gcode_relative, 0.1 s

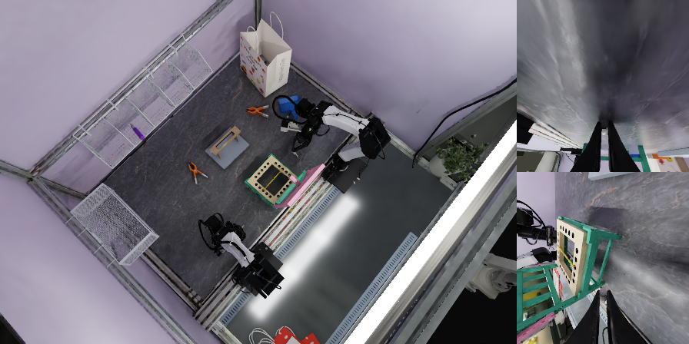R 191 -181 118, 1 73 -68, 24 -66 -71, 9. L 142 243 14, -2 -31 -95, 100 1 -2, 9. Camera -11 290 1498, 18 -20 -96, -74 -67 0

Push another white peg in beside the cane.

T1 G91 G1 X-2.6 Y4.1 Z4.3 A1.6 B-5.5 C3.9 S0.0
T2 G91 G1 X0.0 Y0.0 Z0.0 A0.0 B0.0 C0.0 S0.0
